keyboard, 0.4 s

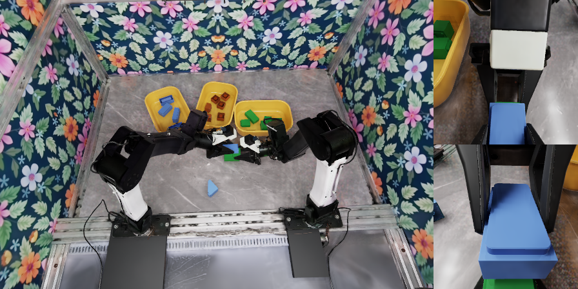R 72 860 421, -95 32 -2, -2 0 100, 31. L 42 807 422, 85 52 3, 4 -1 -100, 31. Camera 896, -1 88 48, 100 1 0

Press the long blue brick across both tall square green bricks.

R> d1 x31 L> d4 f2 s2 e1 x31
